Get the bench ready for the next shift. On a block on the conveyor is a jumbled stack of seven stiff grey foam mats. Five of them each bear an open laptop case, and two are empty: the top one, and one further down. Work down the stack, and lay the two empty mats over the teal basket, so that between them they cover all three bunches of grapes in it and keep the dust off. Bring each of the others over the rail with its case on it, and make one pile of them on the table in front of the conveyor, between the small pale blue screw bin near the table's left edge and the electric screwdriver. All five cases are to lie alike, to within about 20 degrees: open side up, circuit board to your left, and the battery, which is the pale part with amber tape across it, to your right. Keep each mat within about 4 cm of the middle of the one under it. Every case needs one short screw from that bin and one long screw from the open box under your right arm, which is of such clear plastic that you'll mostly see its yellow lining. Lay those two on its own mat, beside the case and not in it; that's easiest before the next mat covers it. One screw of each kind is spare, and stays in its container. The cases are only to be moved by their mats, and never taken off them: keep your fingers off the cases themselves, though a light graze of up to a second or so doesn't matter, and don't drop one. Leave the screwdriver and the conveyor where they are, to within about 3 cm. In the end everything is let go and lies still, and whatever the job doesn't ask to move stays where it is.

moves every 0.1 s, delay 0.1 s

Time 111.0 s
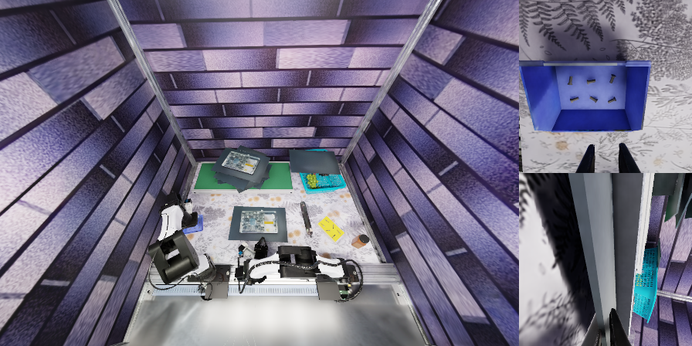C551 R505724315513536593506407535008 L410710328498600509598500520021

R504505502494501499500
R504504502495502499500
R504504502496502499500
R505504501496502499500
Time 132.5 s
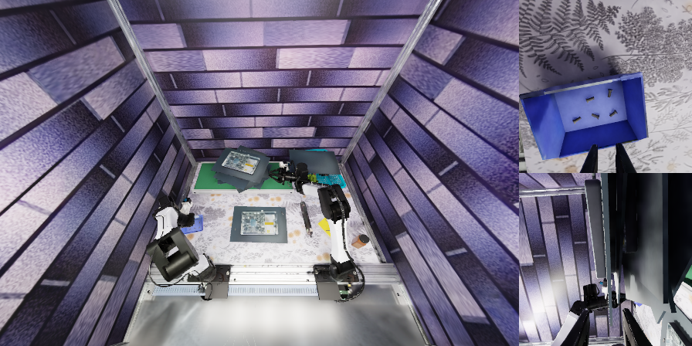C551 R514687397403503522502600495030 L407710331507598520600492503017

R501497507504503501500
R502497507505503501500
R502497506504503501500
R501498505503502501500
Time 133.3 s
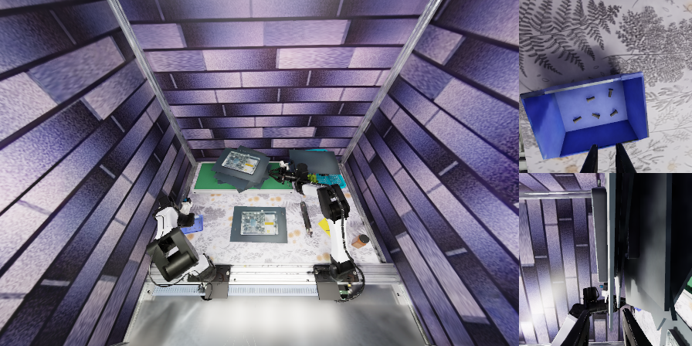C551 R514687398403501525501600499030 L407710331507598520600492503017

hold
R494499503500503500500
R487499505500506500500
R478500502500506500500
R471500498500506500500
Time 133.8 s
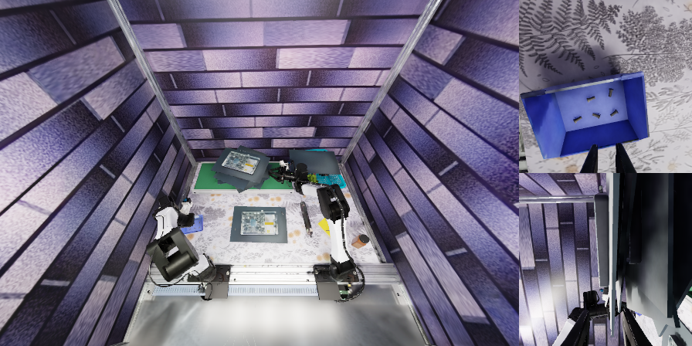C551 R512686399404501529501600499030 L407710331507598520600492503017

R470501496500505500500
R474501497500505500500
R483501498500504500500
R489501498500502500500
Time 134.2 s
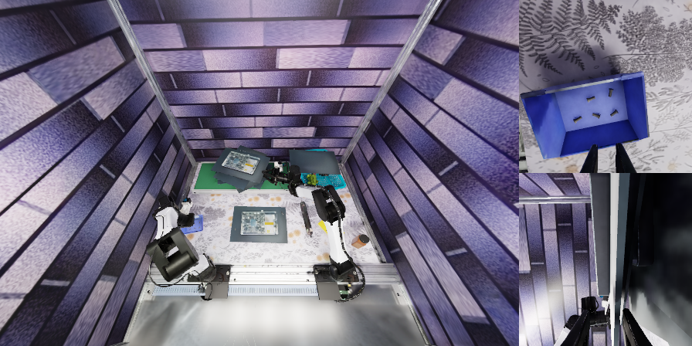C551 R503686397405501531501600499030 L407710331507598520600492503017

R495500500500501500493
R497500500500501500493
R498500499500500500495
R498501499
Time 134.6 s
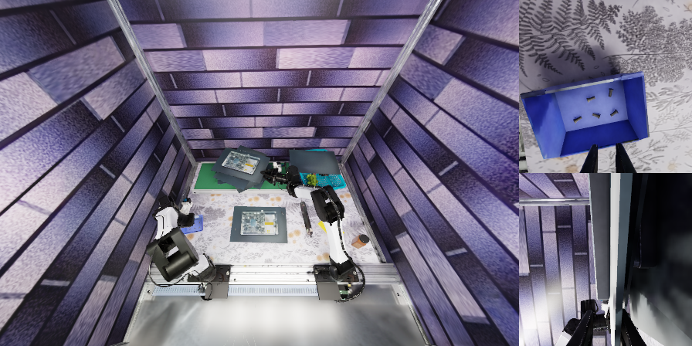C551 R502686397406501533501600499023 L407710331507598520600492503017

R498500498
R498501498
R498500498500500499477
R498500498500500499477
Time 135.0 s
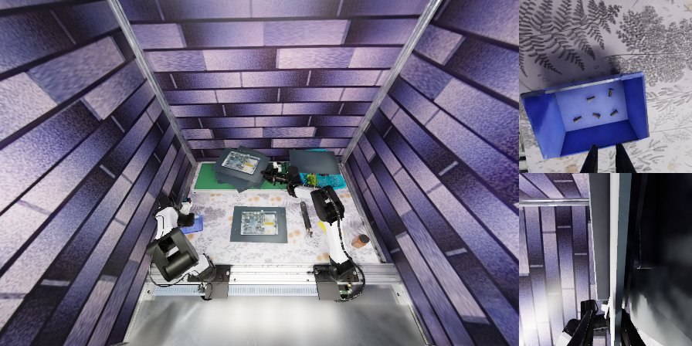C551 R502686397406501533501600499015 L407710331507598520600492503017

R498500499500500500493
R499498499
R499498499
R499498499
R499495499
R499491499499500500498
R499482499
R500473499
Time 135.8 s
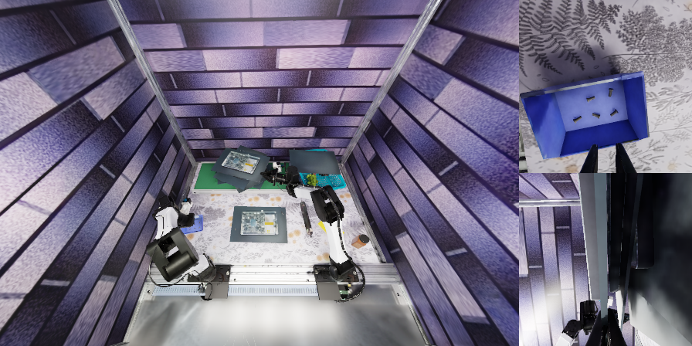C551 R501687397406502533502600499004 L407710331507598520600492503017

R500465499500499500498
R500459498
R500462498
R501466497503499502497
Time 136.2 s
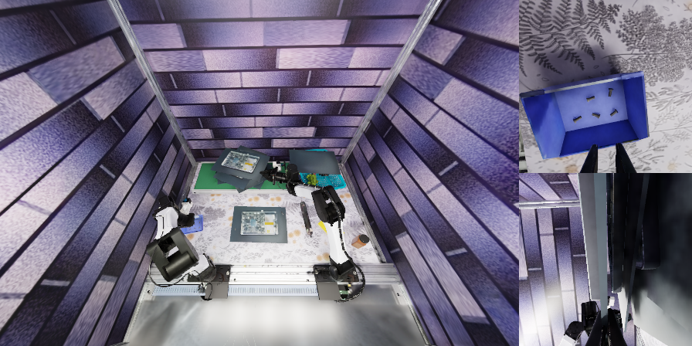C551 R501685398406505533504600495004 L407710331507598520600492503017

R501469497504499502497
R501469497505499502497
R501469497505499502497
R501469497505499502497
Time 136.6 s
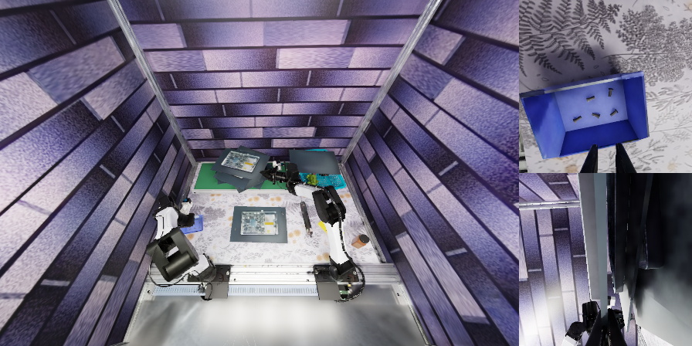C551 R501684398406506533504600494004 L407710331507598520600492503017

R501471497505500503497
R502474498506500503497
R502477499507500503497
R501479499508500503497
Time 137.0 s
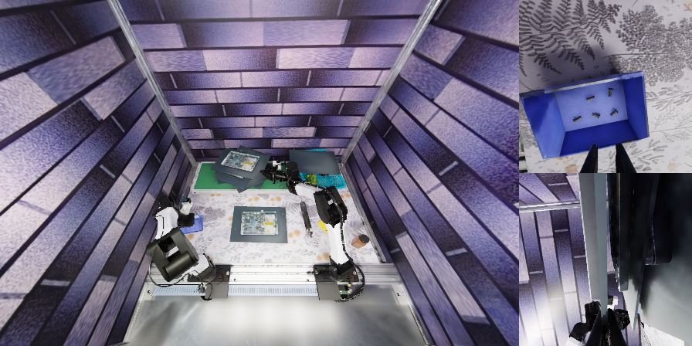C551 R501682397406507533504600491004 L407710331507598520600492503017

R501481500508500503498
R501483500507500503498
R501487500507500502498
R501490501505500502498
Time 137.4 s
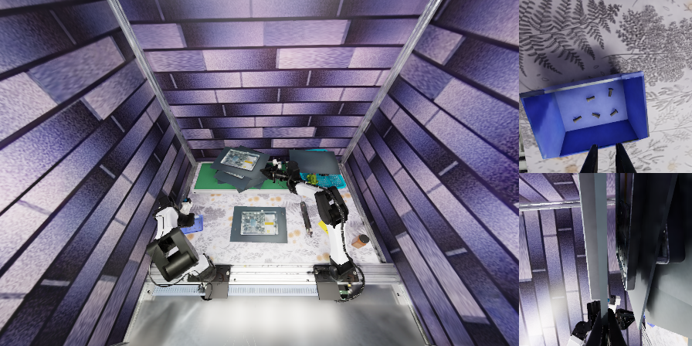C551 R501679397406505533503600494004 L407710331507598520600492503017

R501494501504500501498
R501497501
hold
hold
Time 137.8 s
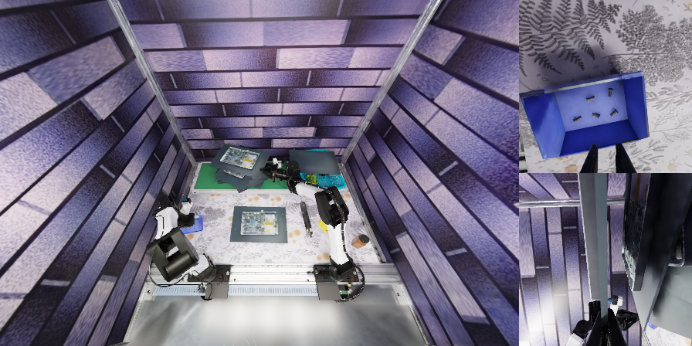C551 R501677397406502533502600498004 L407710331507598520600492503017

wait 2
R501499496501499500498
R503498493502498500498
R506497483501496500498
R510498474500494500498
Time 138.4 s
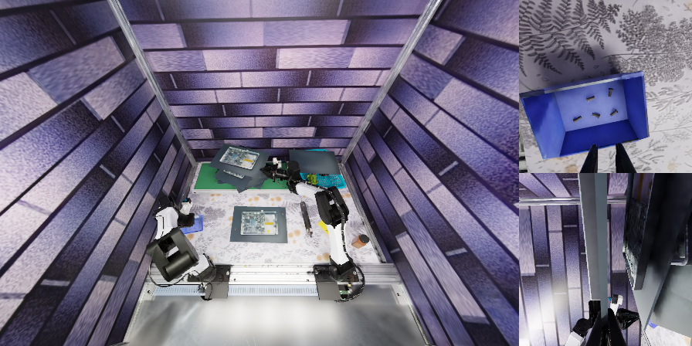C551 R501675396405501532501600500004 L407710331507598520600492503017

R513502462498491499498
R516507457497488497498
R516511464496490497498
R518513464495490496498
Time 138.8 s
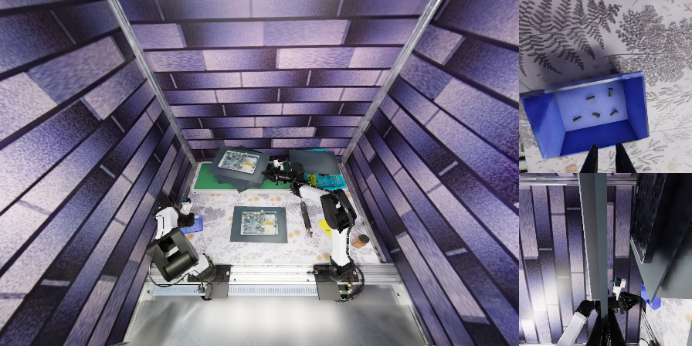C551 R504671384402501522501600502003 L407710331507598520600492503017

R520516462494490496498
R521518459493489495498
R522519456493489495498
R521520455492489496498
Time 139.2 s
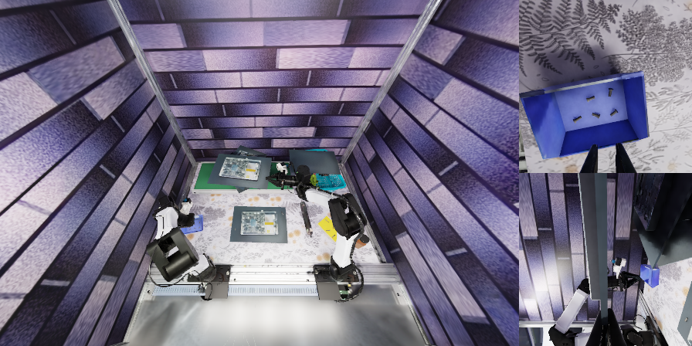C551 R509670374401501514502600503003 L407710331507598520600492503017

R522523454490490495498
R522527455489490496498
R522529455489491496498
R522531456488491496498
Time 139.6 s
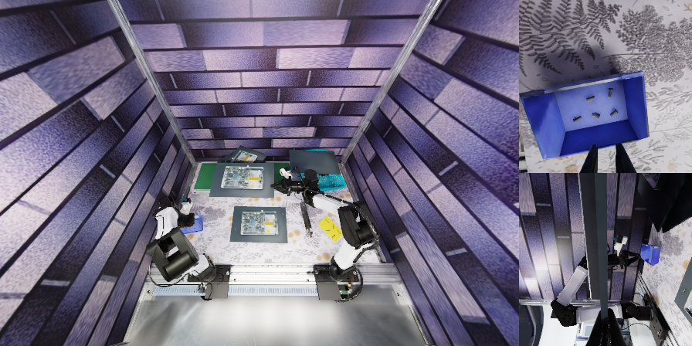C551 R515668360400502504502600505003 L407710331507598520600492503017

R521532456489492496498
R521532456489492497498
R520533455489492497498
R518538455489493497498
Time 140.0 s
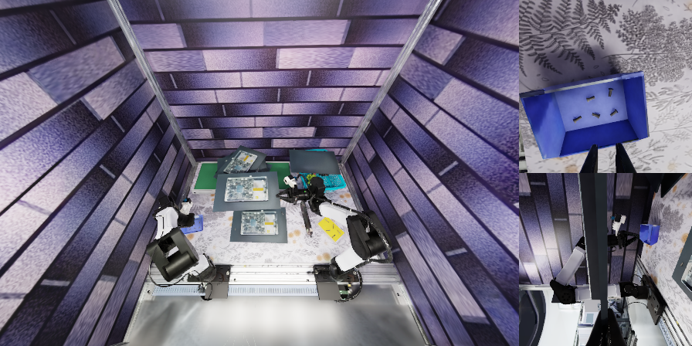C551 R521671347400502497502600505003 L407710331507598520600492503017

R517541456489493497498
R516543457489494496498
R512537470489495496498
R509541473489496495498
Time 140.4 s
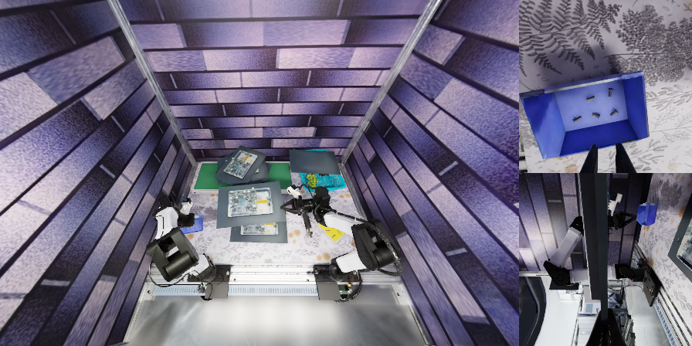C551 R526676334400503491502600506003 L407710331507598520600492503017

R508550473488497494498
R509562468485498493498
R507554473484498493498
R506555478485499492498
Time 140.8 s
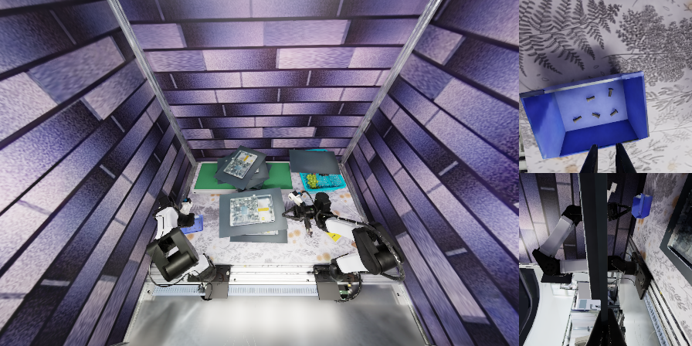C551 R528685326401505489504600508003 L407710331507598520600492503017

R505558482487500491498
R505563482485501490498
R508570481480502489498
R510570482479503489498
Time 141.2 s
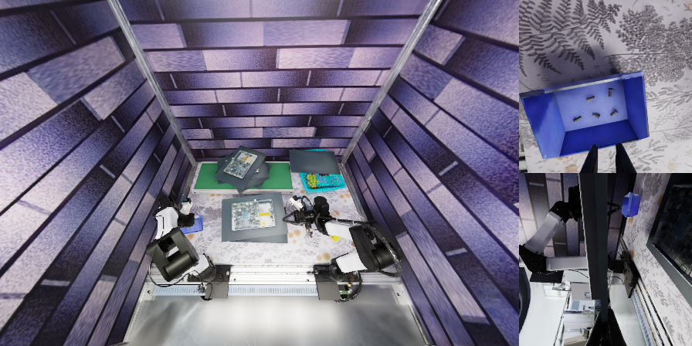C551 R529692326401508491507599513003 L407710331507598520600492503017

R512562482480503490498
R513554482481503492498
R513542483483502494498
R513537483483502495498
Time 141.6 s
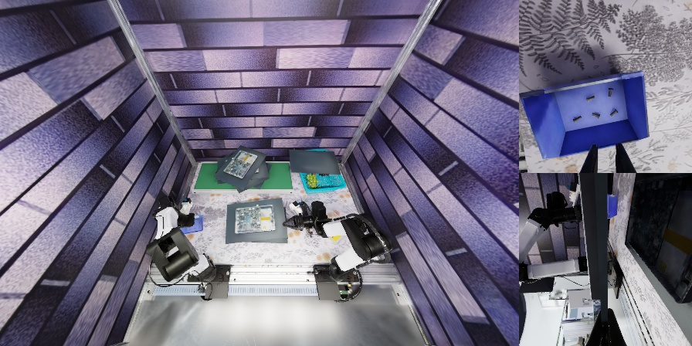C551 R531705325401515497515599507003 L407710331507598520600492503017

R511532481482501496498
R510531479481500496498
R509532478479500495498
R508532478478500495498
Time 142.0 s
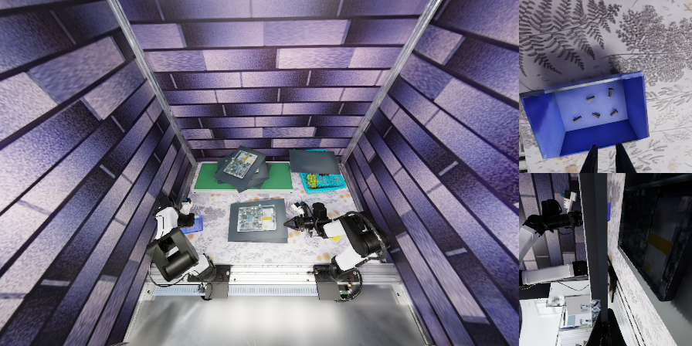C551 R532707326401517500517598507003 L407710331507598520600492503017

R508536477477500492514
R508540475476501489507
R507540476477501486515
R505539479478502483508
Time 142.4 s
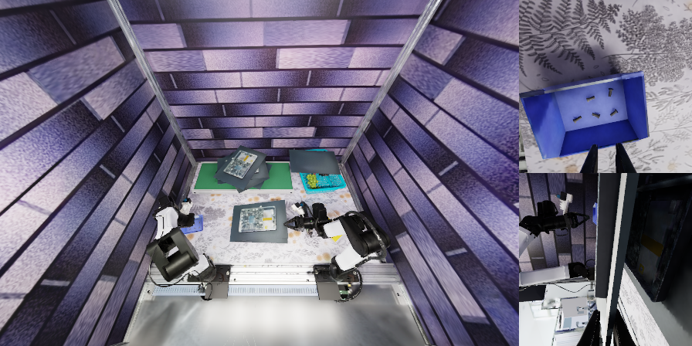C551 R533709326402520502520598508014 L407710331507598520600492503017

R503539482480502480522
R502542481481502478517
R502545479480502477526
R503546477479502477517
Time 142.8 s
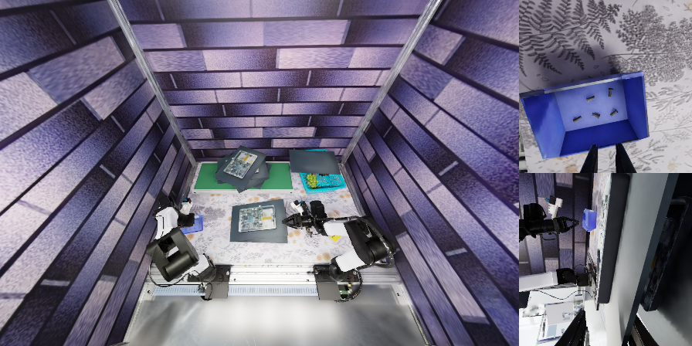C551 R531709330405531506531594515044 L407710331507598520600492503017

R505545476478502478509
R505544476478502479517
R506544476479502479517
R506544476480502479509
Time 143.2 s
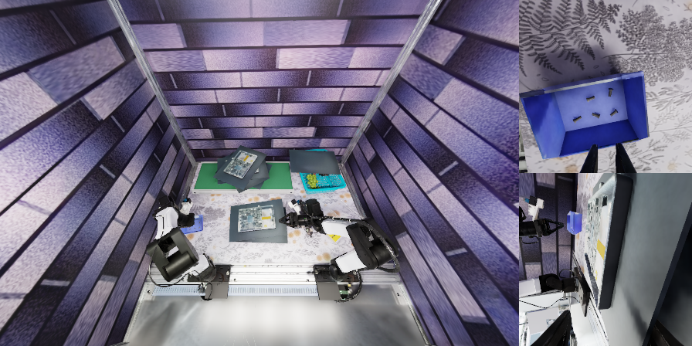C551 R529711331409540508541590516065 L407710331507598520600492503017

R508542475479502482500
R511539473478502486500
R513538472478502488500
R513537471478501489500
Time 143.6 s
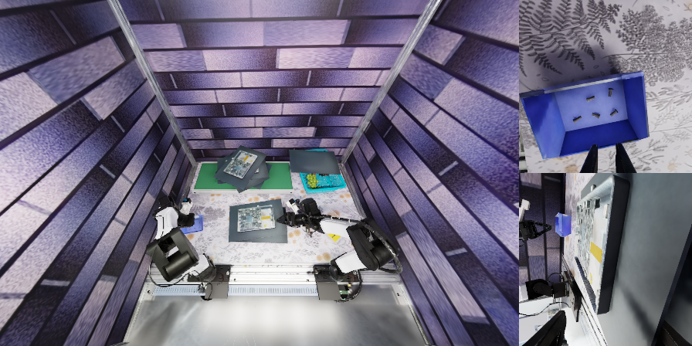C551 R527712332412547510548586517070 L407710331507598520600492503017

R513538471477501489500
R513538471477501489500
R512536472478501490500
R511532473480501491500
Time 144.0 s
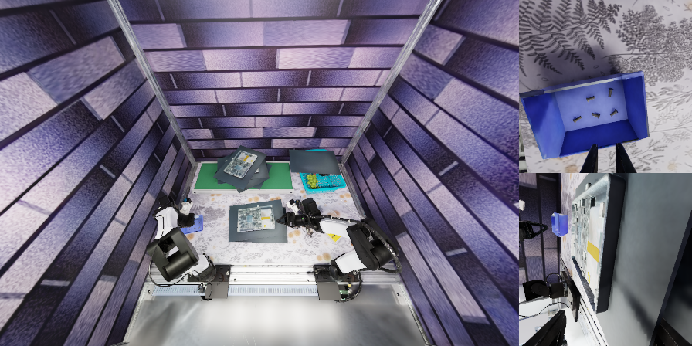C551 R528715331414550509551585513070 L407710331507598520600492503017

R510525476483501493500
R508517482487501495500
R505510488490500497500
R503506492493500498500
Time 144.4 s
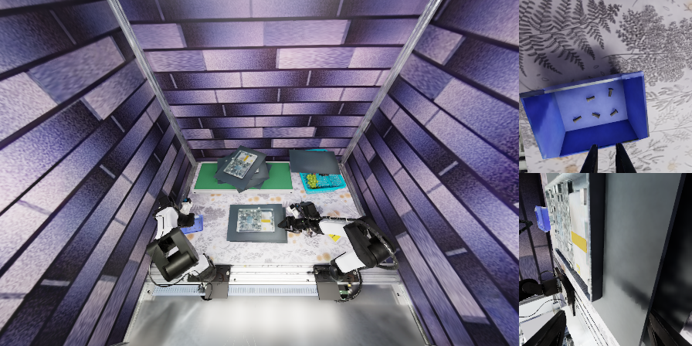C551 R530720326416555504555584503070 L407710331507598520600492503017

R502505494495500499500
R501501497
hold
hold
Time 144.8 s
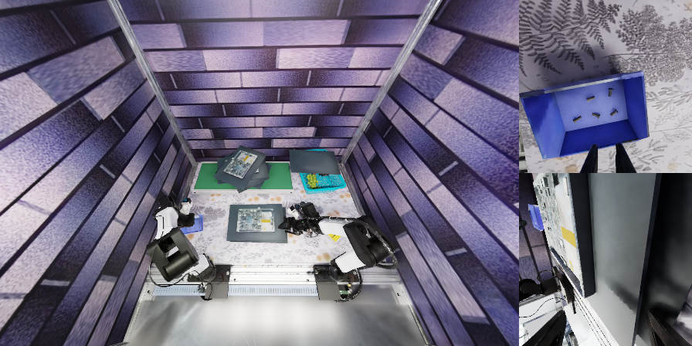C551 R531722325417556502556583500070 L407710331507598520600492503017

hold
hold
hold
R505501498500499500500
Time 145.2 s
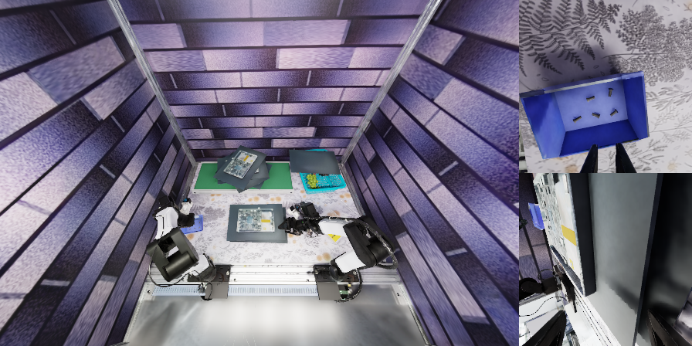C551 R531721324417556501556583499070 L407710331507598520600492503017

R510502495500497500500
R522501492500496499500
R532500491499495498500
R536486499500496498500
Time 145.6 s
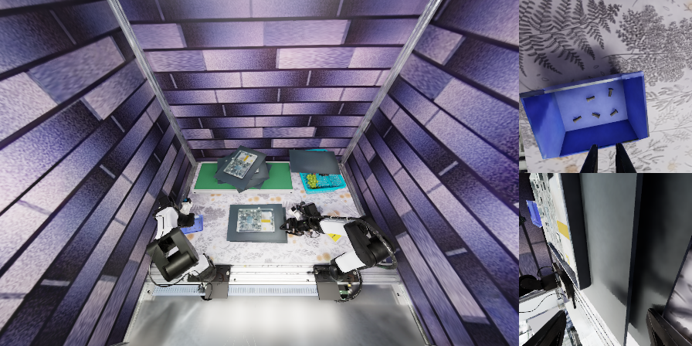C551 R534722323417556499556583498070 L407710331507598520600492503017

R533472507501497498500
R525453523506497499500
R521443531509497499500
R519439533511498498500
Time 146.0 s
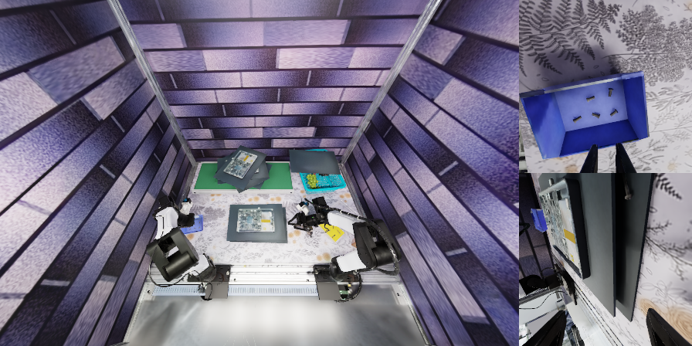C551 R545712332418558502558582500070 L407710331507598520600492503017

R519438532511499497500
R520438529511500494500
R522439529511501492500
R526441528512503489492
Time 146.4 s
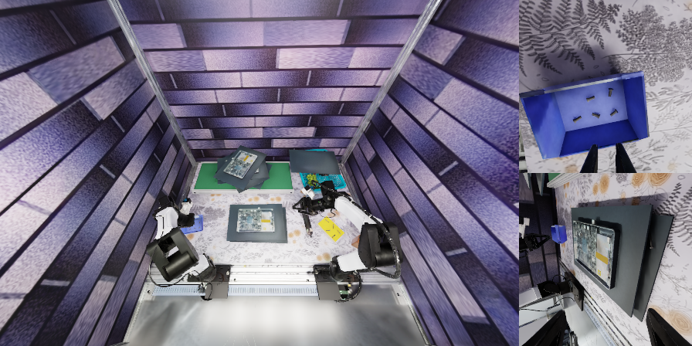C551 R549694345419558510559581509070 L407710331507598520600492503017

R530444527511504487492
R535447526511506485486
R538450526510508482490
R543455523509511480486
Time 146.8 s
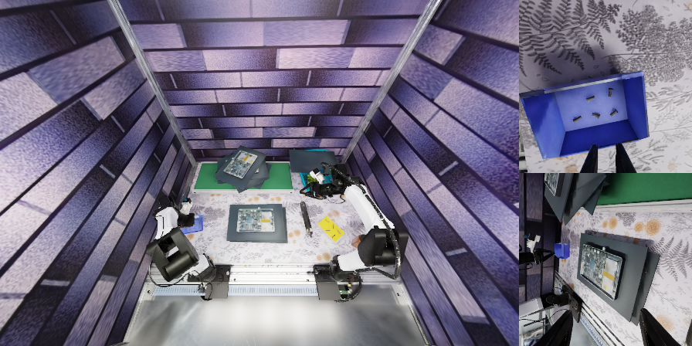C551 R559671358427563527568571519053 L407710331507598520600492503017

R547459522509513478490
R552466518507515476486
R556472516506517475490
R557483511504518476486
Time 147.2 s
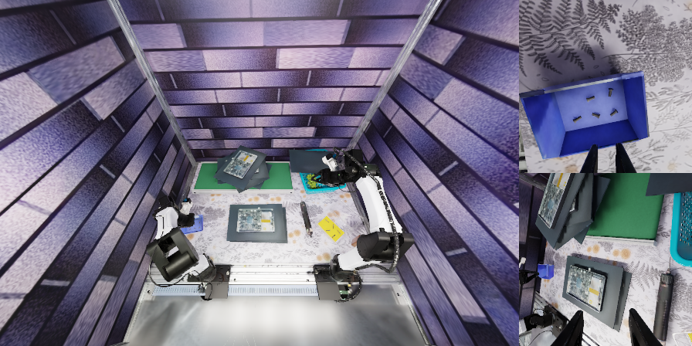C551 R572656366444571544582555516035 L407710331507598520600492503017

R557490508502519476490
R545497504500515481495
R545501502499515481500
R548506500498517481500
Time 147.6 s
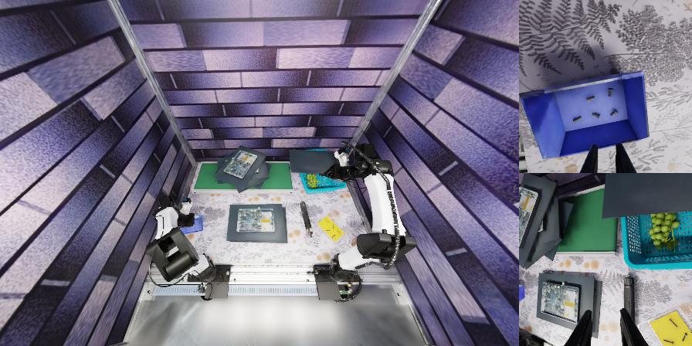C551 R585654368464578551592540504026 L407710331507598520600492503017

R542505500498515484500
R541512496497515485500
R540519492495515485500
R538520490495515486500
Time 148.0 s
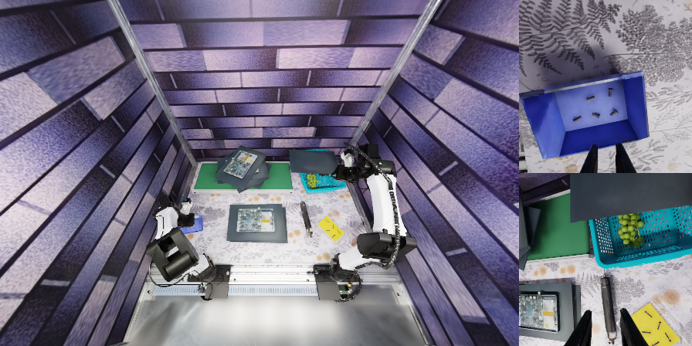C551 R594657368479583551595529492026 L407710331507598520600492503017

R535519487496514487500
R532518485497513488500
R530521483497512488500
R527524482496510489500
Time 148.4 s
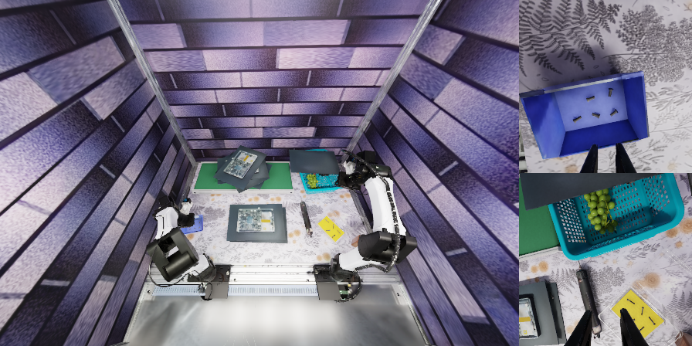C551 R602668362491590543596519480026 L407710331507598520600492503017

R523526481496509490500
R521527480495508491500
R517516486498507492500
R515516486498506493500
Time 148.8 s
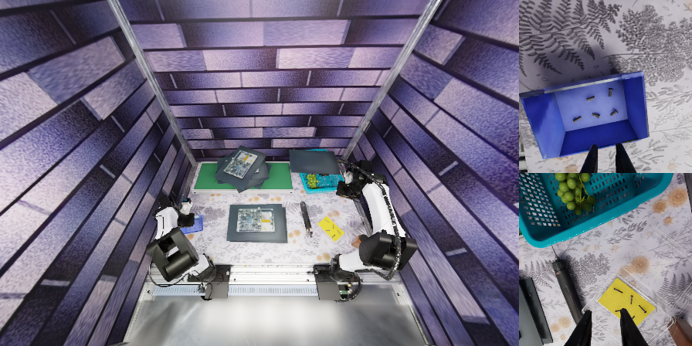C551 R606682354498595532595512472026 L407710331507598520600492503017

R513518483498506493500
R512525477495506494500
R511519481496505494500
R511519482496504495500
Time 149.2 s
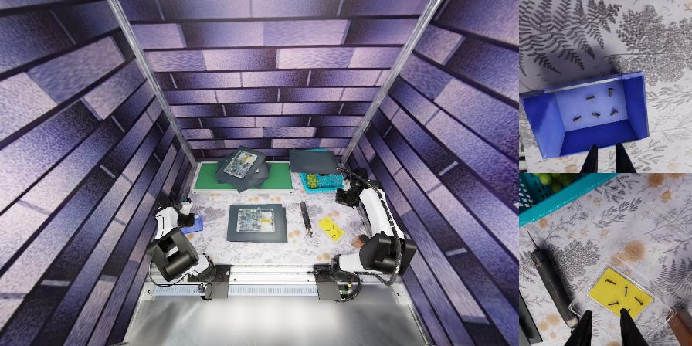C551 R606691347500597524595508469026 L407710331507598520600492503017

R509521480496504495500
R508525475495504495500
R508520479496503495500
R508516484498503495500
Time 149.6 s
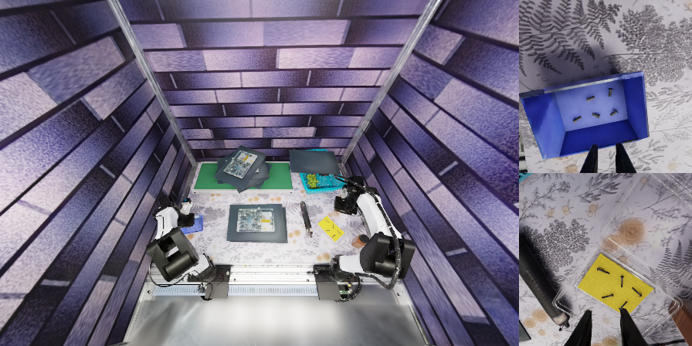C551 R606700340500599517594506468026 L407710331507598520600492503017

R508512488499503495500
R507512488500503495500
R507509490500503495500
R508507492500502495500
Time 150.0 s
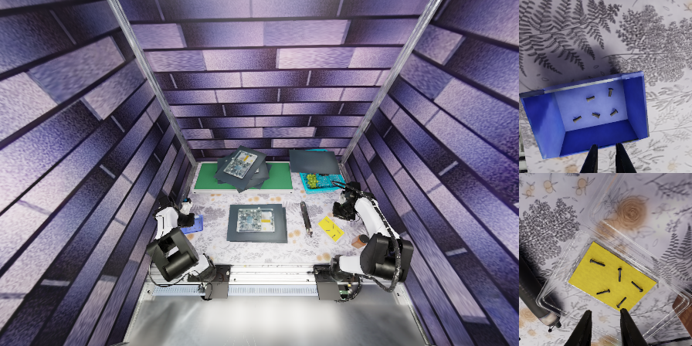C551 R605706335500599512594504467026 L407710331507598520600492503017

R508504494500502495500
R508503495500502495500
R508503494500502496500
R507503494500502496500
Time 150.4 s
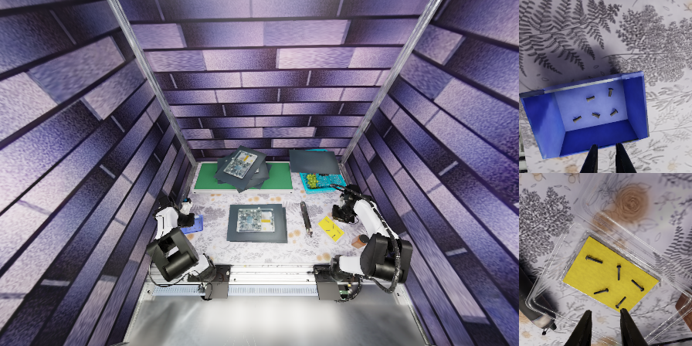C551 R605709333500599510594504466026 L407710331507598520600492503017

R507503493500502496500
R507501494501502496500
R508499497501502495500
R508496499502502495500
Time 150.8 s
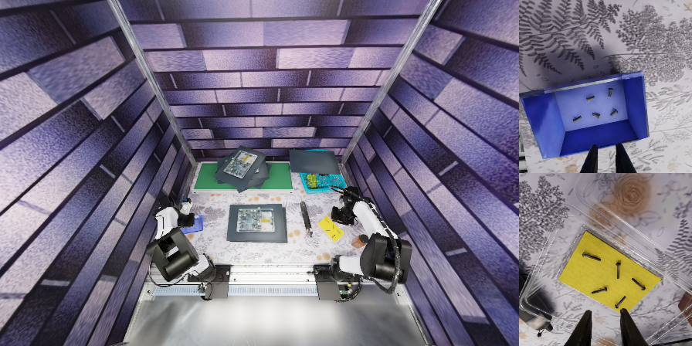C551 R605711332499600509594504466026 L407710331507598520600492503017

R508496499501502495500
R508496498501501496500
R508496498501501496500
R507496498501501496500
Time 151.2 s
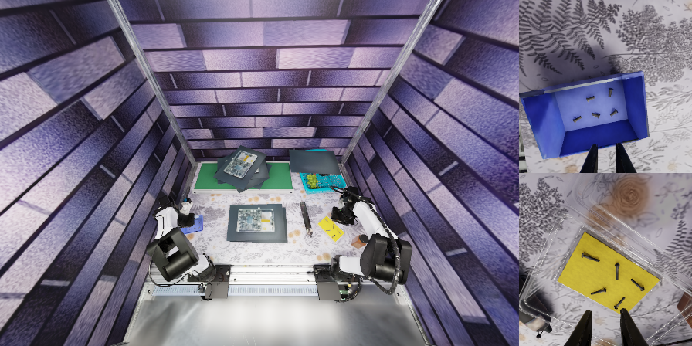C551 R606711332501600510594503466026 L407710331507598520600492503017

R505498499500501497500
R503500499
hold
hold
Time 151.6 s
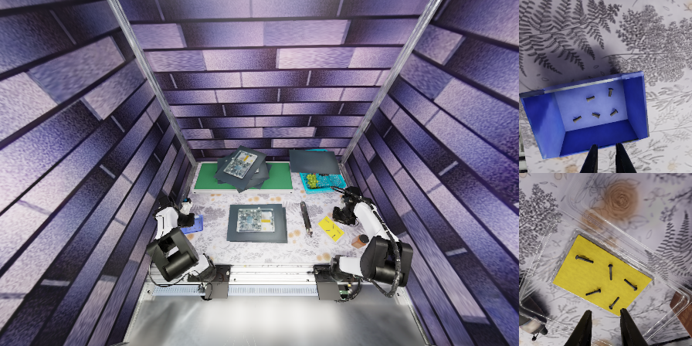C551 R607710332504599511594500465026 L407710331507598520600492503017

hold
hold
R501505501501499500500 L500503505501499501500
R502510503502498500500 L500506510
R504519505503497500500 L501514516502499501500
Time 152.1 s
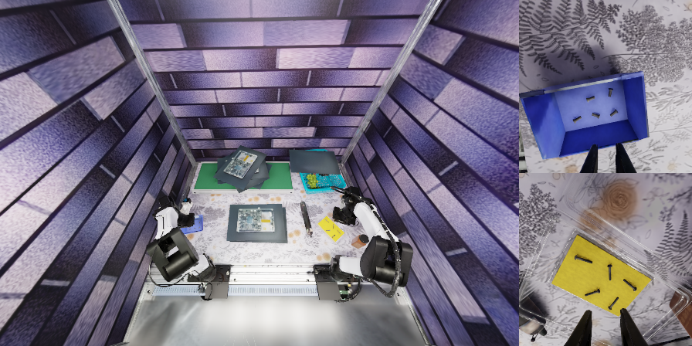C551 R607711331504599510593500464026 L408711332507598520600492503017

R505524507504496499500 L501521520502499502500
R505530509504496499500 L501528519502498502500
R504532510503496500500 L500530519503498502500
R503530510503496500500 L498529515502498502500
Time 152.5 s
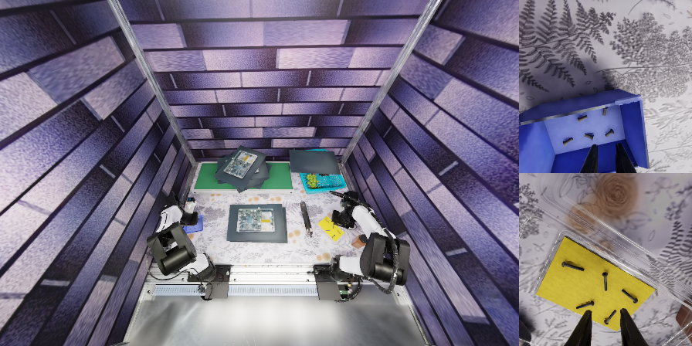C551 R609719330505599511594499465026 L410717336508598520600492502017

R502527509503497500500 L498527512
R500520506502497501500 L498520507501499502500
R499513504501497501500 L499514503500499501500
R499507504501497501500 L498507503
